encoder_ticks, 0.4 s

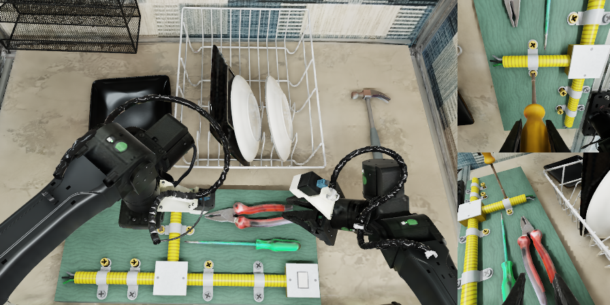R joints 7 61 34 -28 -50 -43, 229 -152 144, 28 80 -54, 92 -38 -9, 30. L joints -42 94 90 -86 -1 50, 216 114 186, -1 1 -100, -100 3 1, 24. Camera 14 -6 881, 42 -3 -91, -3 -100 2
2122,2740,2436,1730,1484,1564,30,1567,3116,3072,1065,2041,2616,24

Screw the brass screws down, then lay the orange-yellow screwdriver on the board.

2122,2740,2436,1730,1484,1564,30,1568,3112,3056,1082,2042,2997,0
